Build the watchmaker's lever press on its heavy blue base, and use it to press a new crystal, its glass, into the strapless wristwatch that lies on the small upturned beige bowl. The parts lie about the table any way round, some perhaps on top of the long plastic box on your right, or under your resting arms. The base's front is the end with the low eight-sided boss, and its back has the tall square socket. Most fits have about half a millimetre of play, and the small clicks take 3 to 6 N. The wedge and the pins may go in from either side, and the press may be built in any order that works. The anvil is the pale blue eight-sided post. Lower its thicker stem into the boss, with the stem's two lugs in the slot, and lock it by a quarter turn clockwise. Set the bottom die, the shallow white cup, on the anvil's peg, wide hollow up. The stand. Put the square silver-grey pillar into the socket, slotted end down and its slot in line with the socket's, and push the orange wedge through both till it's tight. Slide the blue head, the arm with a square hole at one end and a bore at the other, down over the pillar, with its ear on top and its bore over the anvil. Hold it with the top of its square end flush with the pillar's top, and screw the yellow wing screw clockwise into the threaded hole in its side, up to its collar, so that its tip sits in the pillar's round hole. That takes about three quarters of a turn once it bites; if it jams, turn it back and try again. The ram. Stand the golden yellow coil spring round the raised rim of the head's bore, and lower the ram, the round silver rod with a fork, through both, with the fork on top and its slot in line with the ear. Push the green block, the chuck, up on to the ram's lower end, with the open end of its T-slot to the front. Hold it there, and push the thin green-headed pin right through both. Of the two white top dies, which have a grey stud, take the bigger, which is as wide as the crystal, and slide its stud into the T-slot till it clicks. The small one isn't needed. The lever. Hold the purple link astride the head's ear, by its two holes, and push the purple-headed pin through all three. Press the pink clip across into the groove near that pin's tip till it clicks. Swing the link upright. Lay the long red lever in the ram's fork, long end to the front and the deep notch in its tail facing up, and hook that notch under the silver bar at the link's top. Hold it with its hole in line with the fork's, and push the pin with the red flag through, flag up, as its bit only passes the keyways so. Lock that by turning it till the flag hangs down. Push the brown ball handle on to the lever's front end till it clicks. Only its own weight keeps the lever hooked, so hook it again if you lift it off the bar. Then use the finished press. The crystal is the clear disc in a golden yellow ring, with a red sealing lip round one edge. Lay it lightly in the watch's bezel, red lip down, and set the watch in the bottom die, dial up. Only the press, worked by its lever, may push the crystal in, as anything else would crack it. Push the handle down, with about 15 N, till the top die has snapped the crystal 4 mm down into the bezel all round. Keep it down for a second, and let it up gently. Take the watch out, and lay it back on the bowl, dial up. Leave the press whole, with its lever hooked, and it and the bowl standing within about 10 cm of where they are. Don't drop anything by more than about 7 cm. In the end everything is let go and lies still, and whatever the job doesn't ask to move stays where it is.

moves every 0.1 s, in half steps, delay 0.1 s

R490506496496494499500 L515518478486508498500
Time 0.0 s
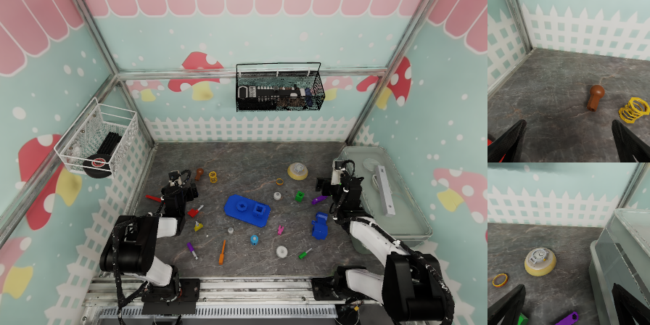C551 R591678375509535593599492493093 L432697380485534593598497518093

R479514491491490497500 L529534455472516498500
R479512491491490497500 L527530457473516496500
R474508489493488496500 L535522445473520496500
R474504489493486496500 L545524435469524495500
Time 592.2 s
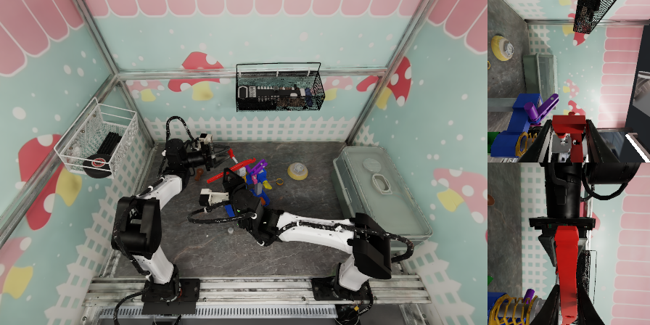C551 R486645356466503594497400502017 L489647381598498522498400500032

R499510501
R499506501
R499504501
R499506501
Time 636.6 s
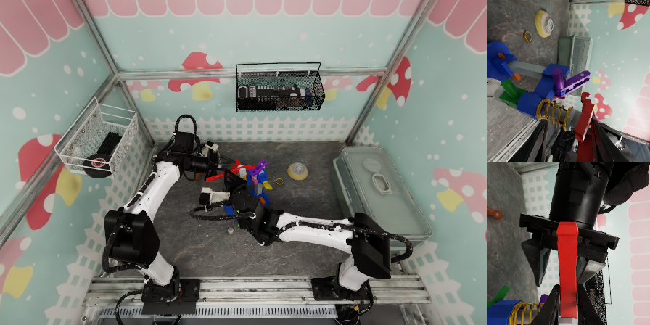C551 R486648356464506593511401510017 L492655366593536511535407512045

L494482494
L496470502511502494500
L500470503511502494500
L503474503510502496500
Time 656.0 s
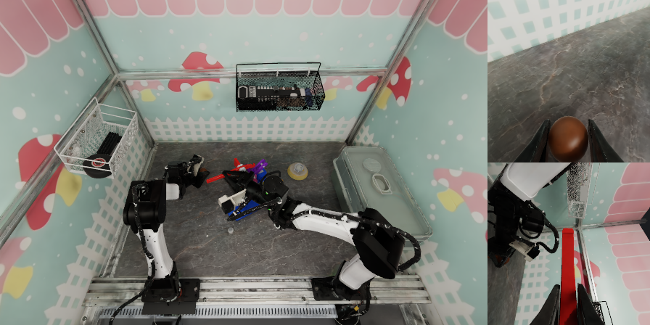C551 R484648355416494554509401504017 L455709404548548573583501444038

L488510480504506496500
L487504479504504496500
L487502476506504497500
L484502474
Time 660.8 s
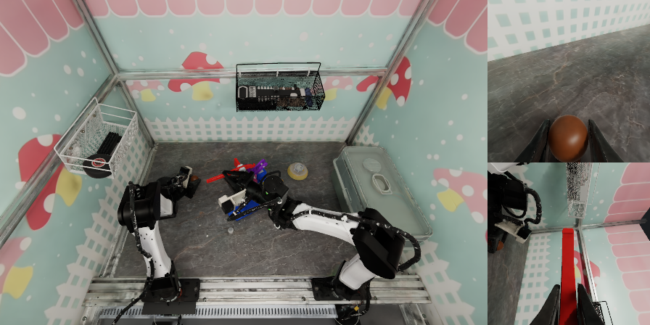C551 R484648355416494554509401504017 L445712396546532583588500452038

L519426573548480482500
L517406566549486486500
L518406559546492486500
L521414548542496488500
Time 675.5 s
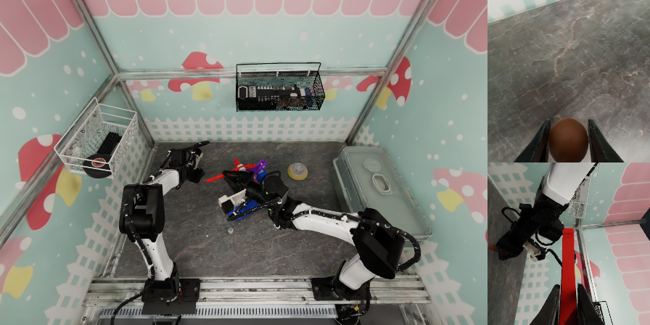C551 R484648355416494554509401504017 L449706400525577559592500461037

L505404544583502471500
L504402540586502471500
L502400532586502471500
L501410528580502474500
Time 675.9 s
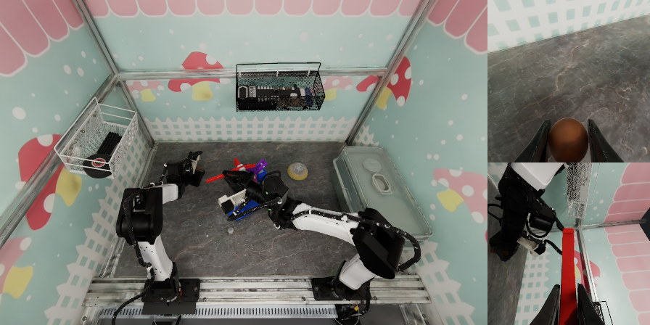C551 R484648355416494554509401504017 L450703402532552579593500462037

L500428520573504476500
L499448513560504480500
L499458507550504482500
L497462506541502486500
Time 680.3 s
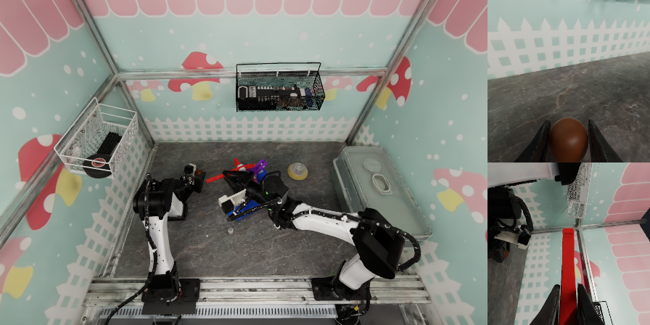C551 R484648355416494554509401504017 L450708403538513591592501461038

L497510497493498502500
L496512490490500502500
L493512485489500503500
L491512480489500503500
L490512476486498503500
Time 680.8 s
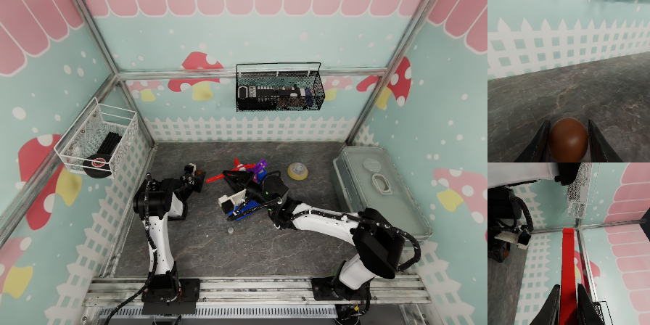C551 R484648355416494554509401504017 L450708404538513591592501461038

L489512473486498503500
L491512475485500505500
L491514475487500505500
L491514475487500505500
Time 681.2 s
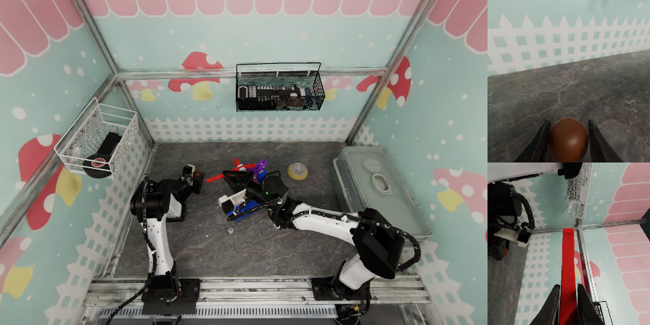C551 R484648355416494554509401504017 L448708401538517591592500462038

L492516473487500505500
L491516472487500505500
L492518473487500505500
L494518478487500505500
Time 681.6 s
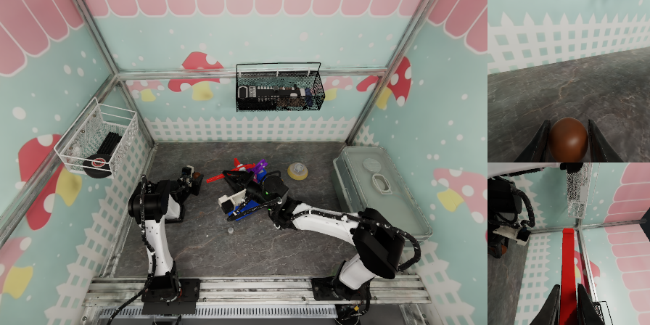C551 R484648355416494554509401504017 L447708399537518591592501462038

L497516480489500503500
L497516483487500502500
L498516484487500502500
L498516484489500503500
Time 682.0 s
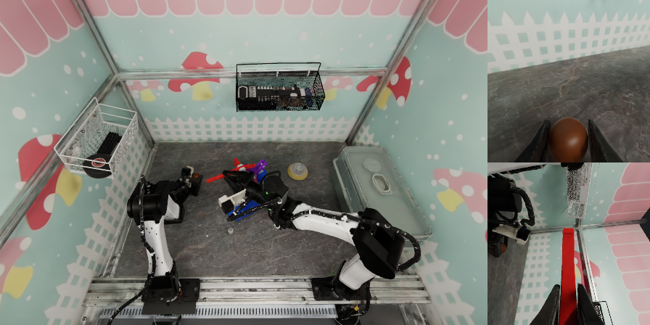C551 R484648355416494554509401504017 L447709398537519591592501462038

L498516484490500502500
L498516487490500502500
L500516492492500500500
L500516494494500500500
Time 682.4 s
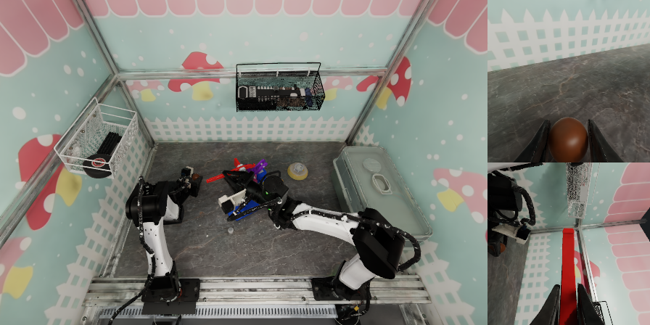C551 R484648355416494554509401504017 L446709397537521591593501462038

L500514494
L500514494
L501514496
L501514496
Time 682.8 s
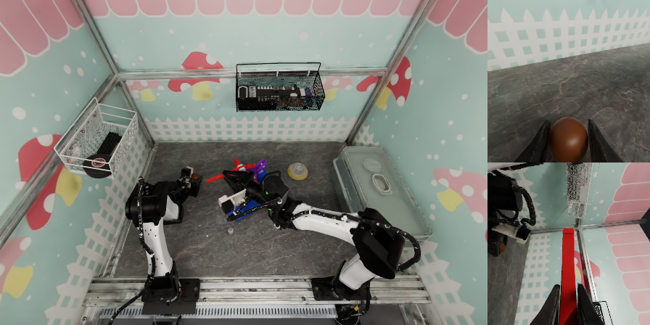C551 R484648355416494554509401504017 L446709397537521590593501462038

L501514496
L501514496
L500512497
L501512499
L501512499
L501512499
L501510499
L501508499
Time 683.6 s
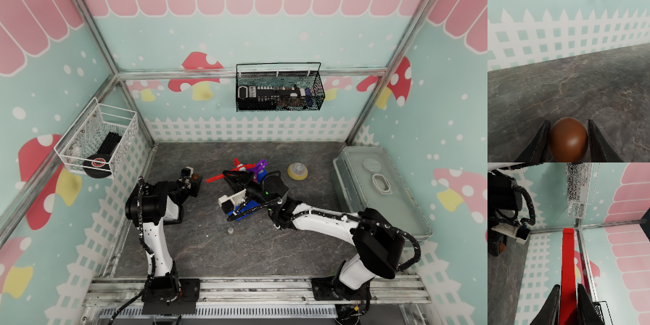C551 R484648355416494554509401504017 L446709397537521591593501462038

L501508499
L501508499
L501508499
L501508499
L501508499
L501508499
L499508499
L499508499
L501508499
L500500500500500497507
L500494500507500496500
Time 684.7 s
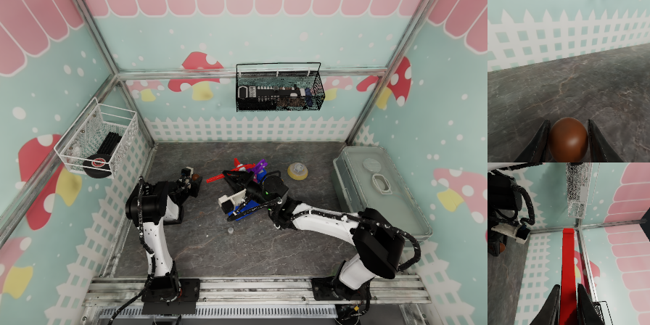C551 R484648355416494554509401504017 L446709397537521591592502462038

L500492500508500494500
L500488500511500494500
L500490500510500493500
L500490500510502493500
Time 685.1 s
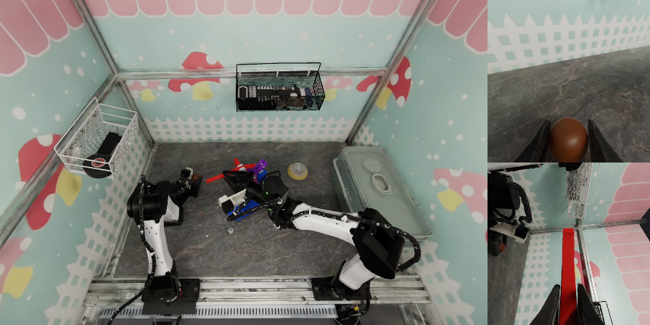C551 R484648355416494554509401504017 L446708397537517591593502462038

L500494500507502496509
L500496500
L500496500500500497514
hold
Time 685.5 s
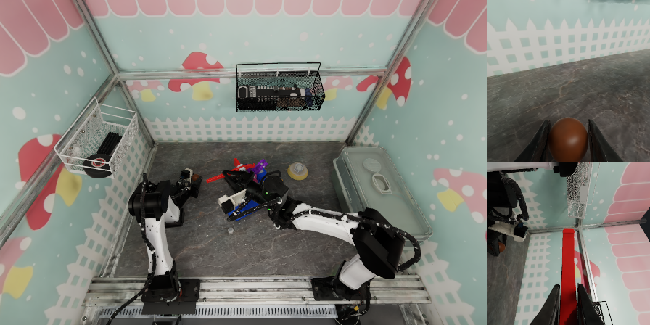C551 R484648355416494554509401504017 L446710396537516591593501462040

L500478506507500498496
L498446517518500498488
L498448517520500497493
L500448517520500497500
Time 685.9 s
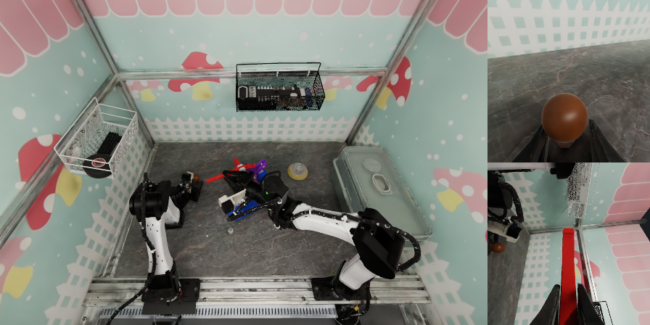C551 R484648355416494554509401504017 L446715395537522590593498462039

L500448517518500498500
L502450516518502501500
L500452514520502502500
L500456511518502504500
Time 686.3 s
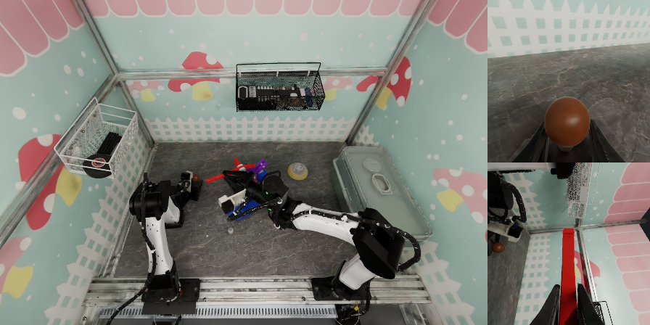C551 R484648355416494554509401504017 L446714395537521590593496463039

L502462507514502502500
L502472504511500503500
L500482503507500501500
L500494500503500503515
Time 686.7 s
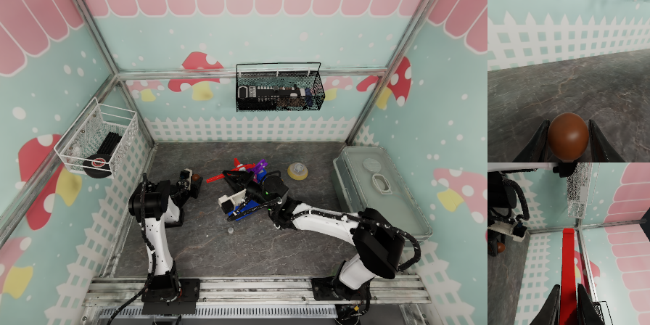C551 R484648355416494554509401504017 L446709397538515591592499462039

L497502500499500501515
L500504500499500501509
L501506499
L500506500
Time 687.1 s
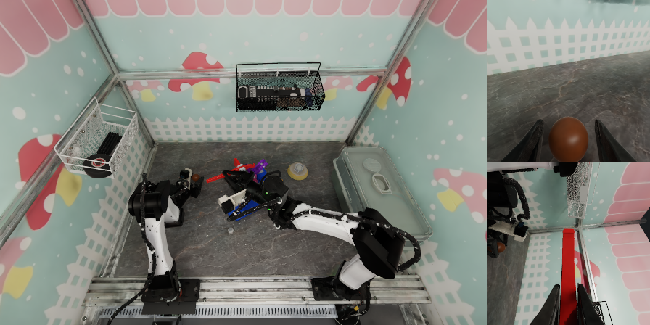C551 R484648355416494554509401504017 L446708397538514592592500462054

L500506500
L499512499494500500500
L500520497492500500500
L498532493479500505500
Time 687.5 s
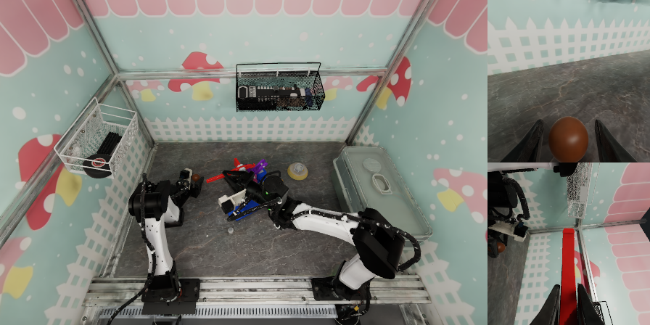C551 R484648355416494554509401504017 L446709397538514591592500462054

L498538490468500508500
L497540483455500512500
L495540476447498515500
L494544475440498520500
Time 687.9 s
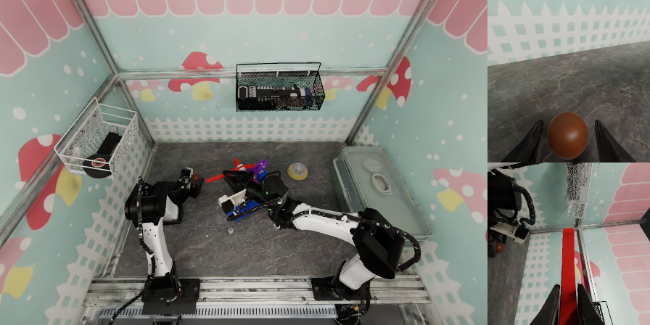C551 R484648355416494554509401504017 L446710396538526589592499461054

L491548472434496523500
L494550469431498523500
L495552462428498523500
L496550458428498523500
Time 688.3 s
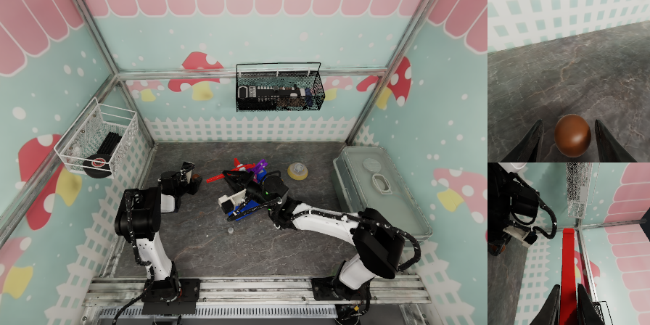C551 R484648355416494554509401504017 L445708396533548581593500462054

L493548455430496524500
L495542453431498523500
L492536454433498524500
L490530452433498524500
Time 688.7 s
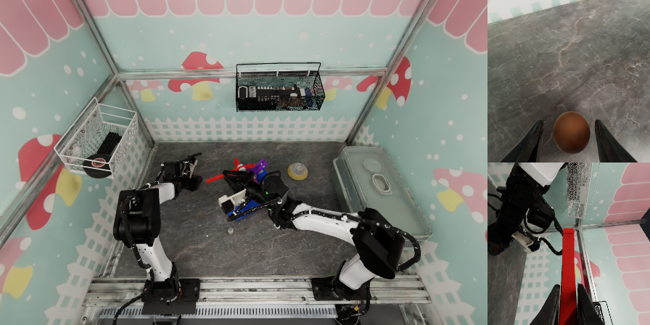C551 R484648355416494554509401504017 L445709395527570566593500462054

L492532451433498524500
L493542449430498524500
L493552446427496524500
L495550451431498523500
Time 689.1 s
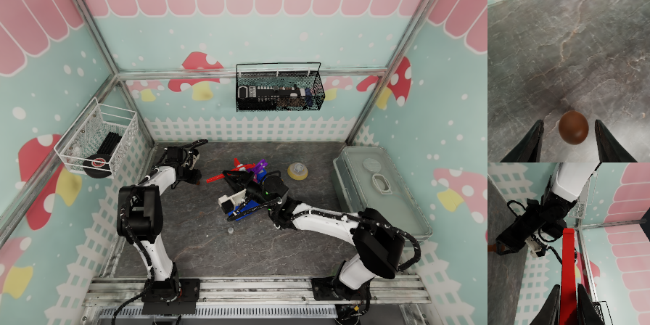C551 R484648355416494554509401504017 L444705396520583552593502462054

L495540456438498521500
L493536461452498515500
L495536465464498512500
L496536469472498509500
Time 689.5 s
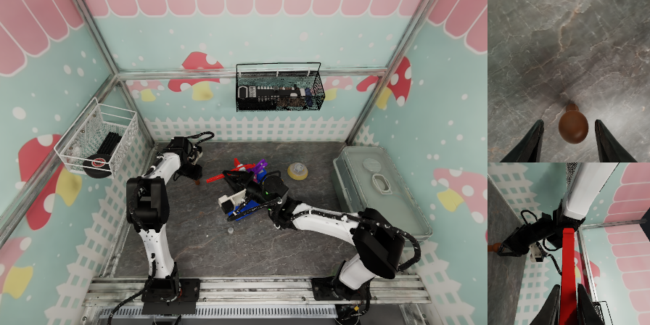C551 R484648355416494554509401504017 L445706396512593534593501462054

L500534480476500508500
L501530487480500506500
L500530486483500506500
L500530480485500505500
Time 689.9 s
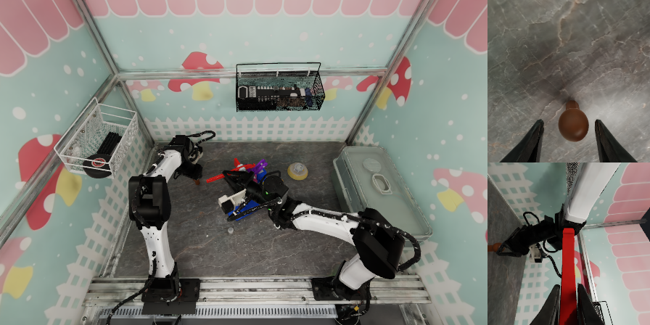C551 R484648355416494554509401504017 L444706396510595528593501462054

L500532480485500505500
L500532480486500503500
L501532482486500503500
L501528484487500502500
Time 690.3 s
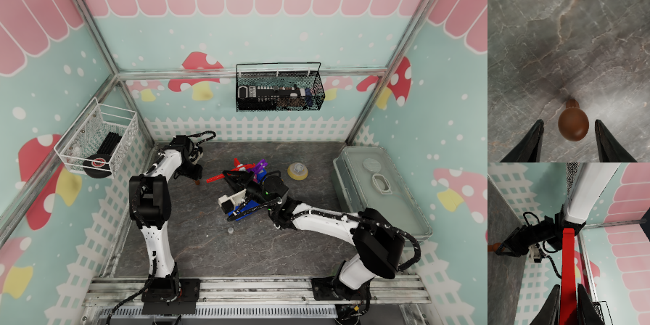C551 R484648355416494554509401504017 L444707395509596526593501462054

L500520489490498502500
L500506494
hold
L499494504
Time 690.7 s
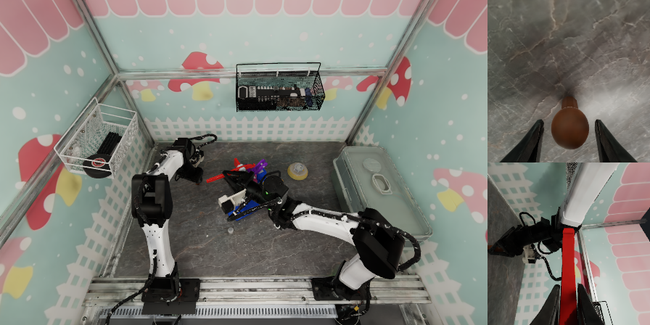C551 R484648355416494554509401504017 L444711393508598521592500462054

L500496503
hold
hold
L503502503500500500492
L504508504499500501492
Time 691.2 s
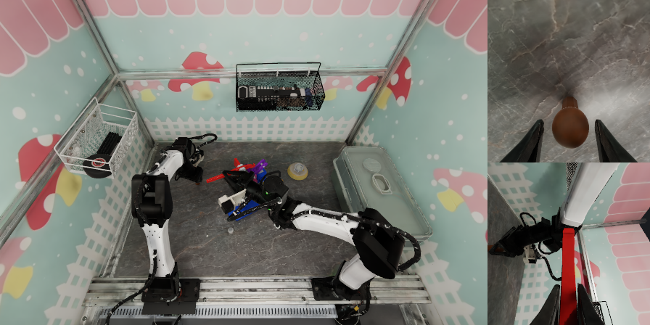C551 R484648355416494554509401504017 L444710393508597521593500462054

L504510507496502502495
L506516508
L504516504
L503514497
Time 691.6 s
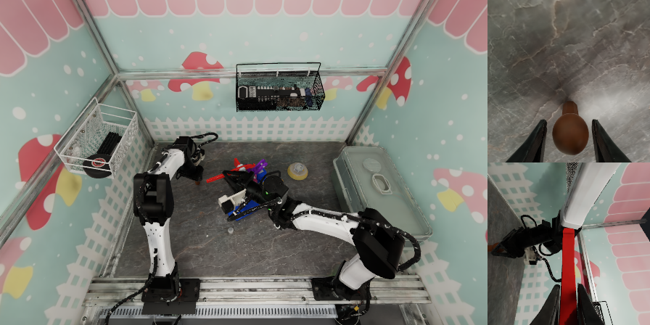C551 R484648355416494554509401504017 L445711395508597521592501462047

L501508496
L500506497
L500506497499500501494
L501506499499500501494
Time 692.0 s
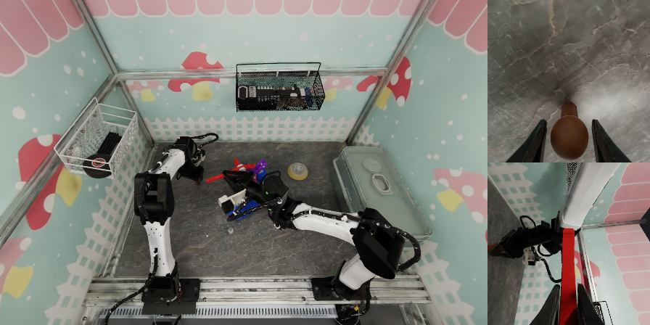C551 R484648355416494554509401504017 L445711395508598520592500462045

L501506499
L501506499
L499504499
hold
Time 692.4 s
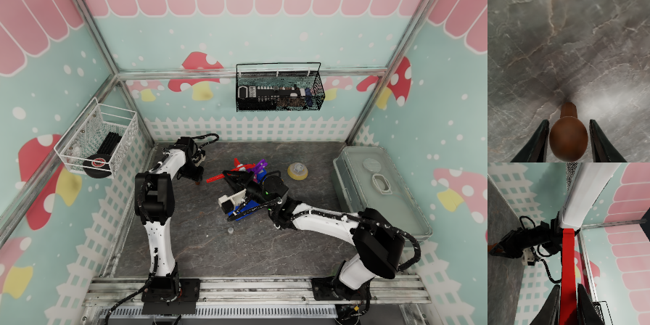C551 R484648355416494554509401504017 L445712395507598519592501462041

L499500499500500500483
L500500500500500500483
L500500500500500500488
L500500500500500500488
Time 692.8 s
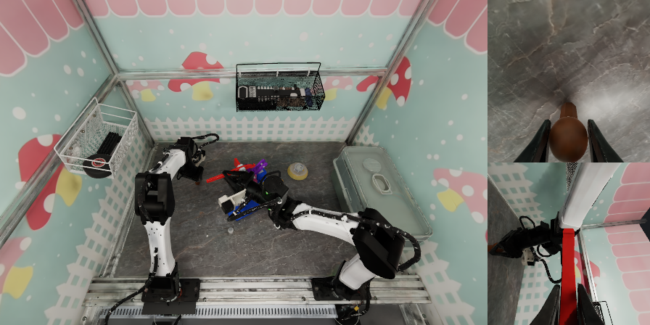C551 R484648355416494554509401504017 L445712395507598519592501462037

L499500499500500500488
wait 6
L500484494499500499490
L500468492496498499490
L507444490498492493490
L513424493504486487490
L522398485512476476490
L531370474518468467490
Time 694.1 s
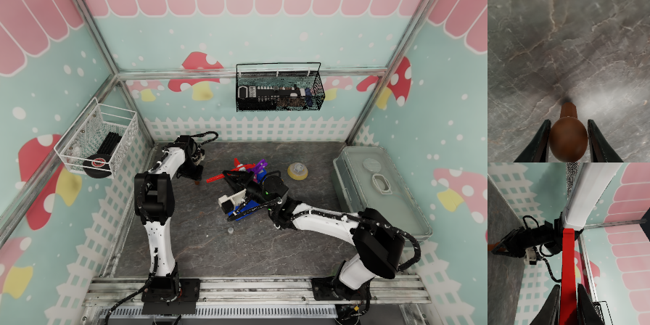C551 R484648355416494554509401504017 L446709393508598517594498465037

L534344458522462460490
L534342444519460457490
L531358430512462453490
L529372420509464450490
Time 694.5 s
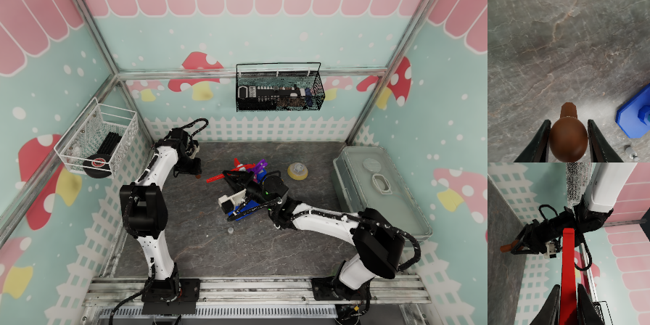C551 R484648355416494554509401504017 L450688388519594529597486481037

L526386412504466449490
L522388405504466449490
L520390403504466449490
L520396400504468446490
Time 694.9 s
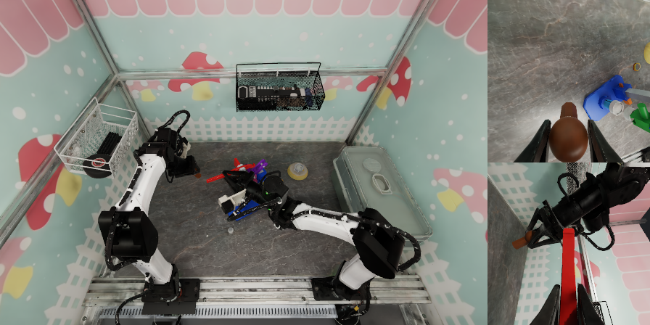C551 R484648355416494554509401504017 L452671375532587537594466498037

L520408400503470445490
L522416402503474445490
L525426407503476445490
L525432413504480443490
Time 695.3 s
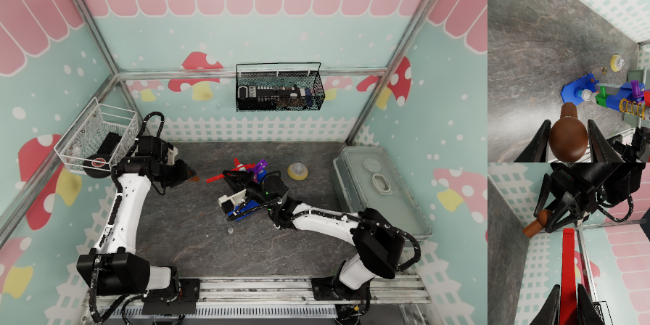C551 R484648355416494554509401504017 L453658360544577545583446512037

L521450440503486456490
L521454446505488455490
L523454447507490452490
L521454446511488447490
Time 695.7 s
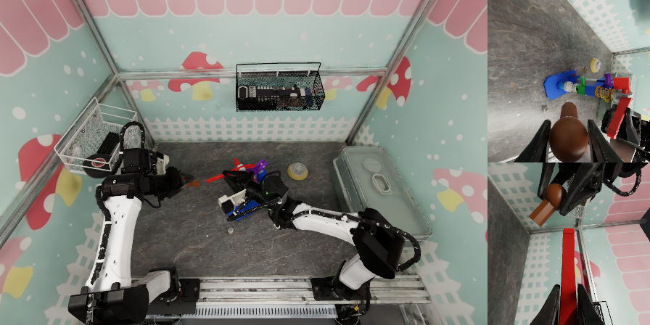C551 R484648355416494554509401504017 L454652350554567551568430521037

L521442449520490444490
L522436463524494443490
L521440473527496443490
L518442487531502444490
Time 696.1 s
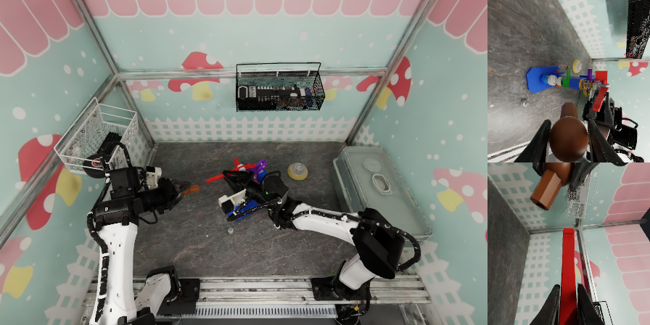C551 R484648355416494554509401504017 L455648341563551559546415524037

L515444493534504447490
L513448501536506454490
L511452505536508460490
L514460505530508471490
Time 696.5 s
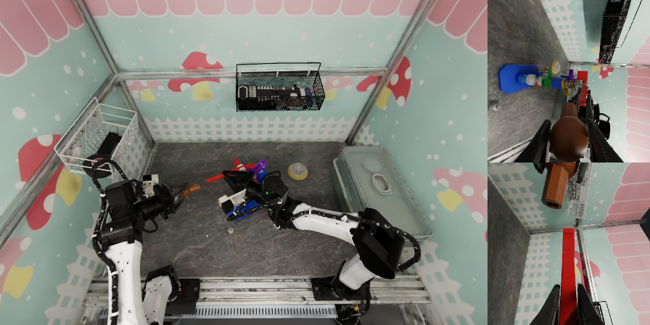C551 R484648355416494554509401504017 L455647341570529566522404518037

L516462501526508481490
L518464498522508491490
L518470495520506494490
L521478492517506497490
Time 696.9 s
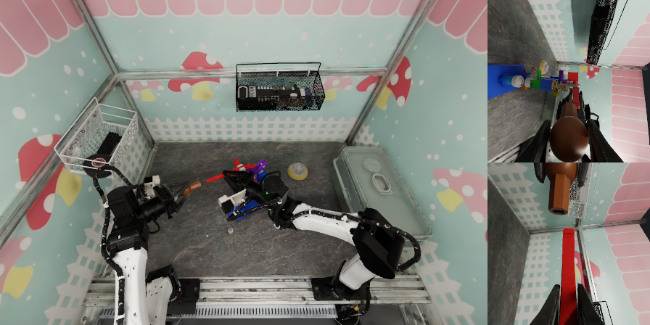C551 R484648355416494554509401504017 L456646342572517567511402513037

L517484494514504497490
L508482497514502500490
L503480500514502502490
L501478499514502502490
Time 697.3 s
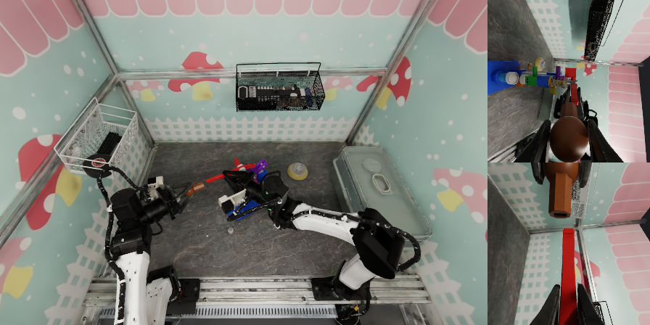C551 R484648355416494554509401504017 L459646341574514566509401512037

L501480499513502504490
L501480499513502504490
L503480497513502504490
L503482497513502504490
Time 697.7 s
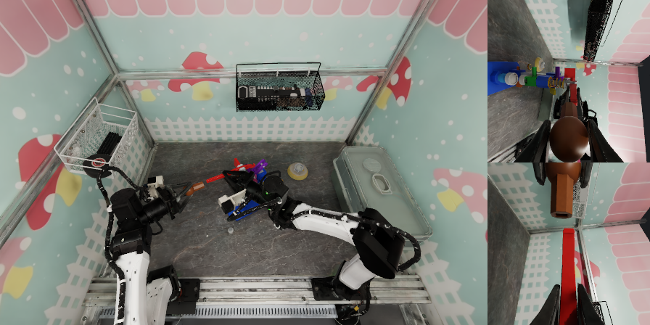C551 R484648355416494554509401504017 L458646341574514566509401511037

L501484496511500503490
L501488496509502503490
L503496497
hold
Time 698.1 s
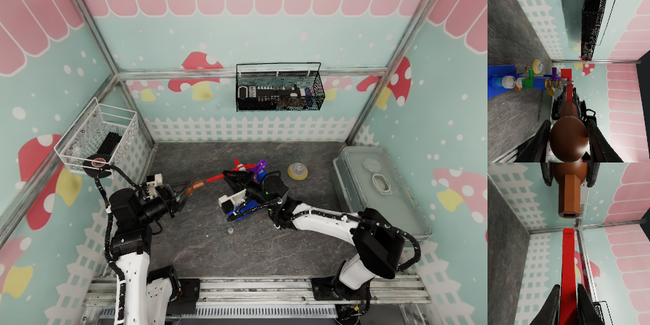C551 R484648355416494554509401504017 L458644341574512567510401507037

hold
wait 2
L503504503
L504504507499498499490
L506506508
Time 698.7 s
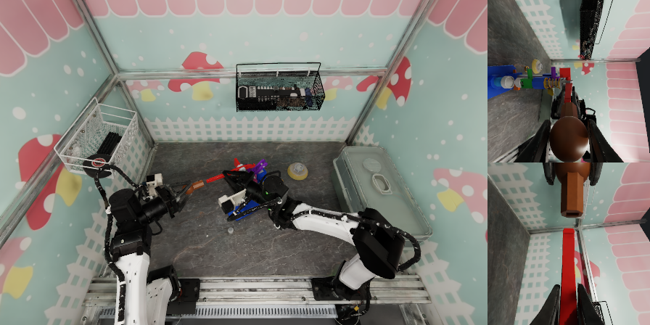C551 R484648355416494554509401504017 L459643341574511566510401505037

L506508511496498499490
L505510513496496499490
L505510513493498499490
L499510513493496499490
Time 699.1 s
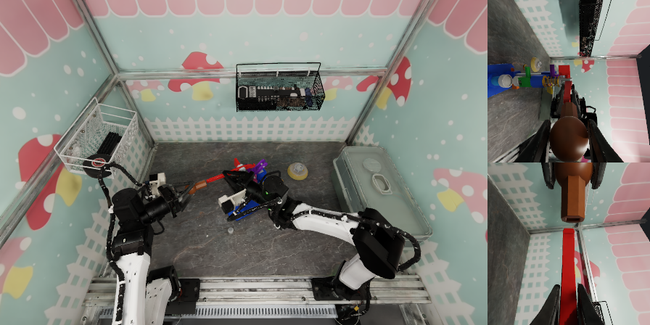C551 R484648355416494554509401504017 L461643341576511564511401504037

L496510513493494499490
L495506511494494497490
L495506509496494499490
L495504509496494499490
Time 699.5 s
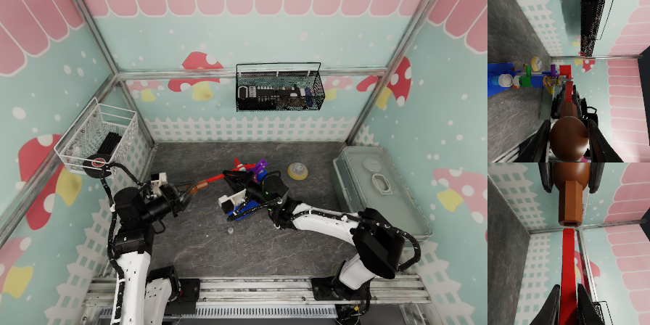C551 R484648355416494554509401504017 L462644341576511564511401505037

L496506507496494499490
L496506507496496499490
L497504503
L497504503
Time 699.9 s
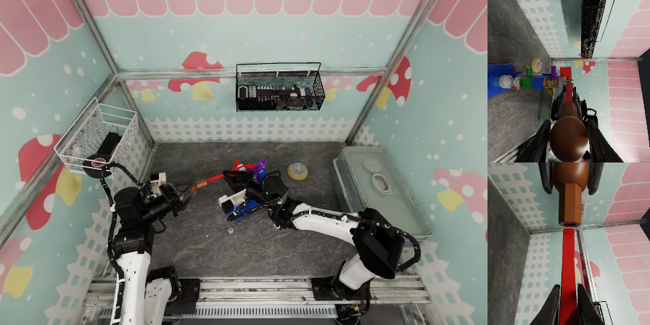C551 R484648355416494554509401504017 L461644342575512565510401506037

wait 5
L501500501
hold
hold
hold
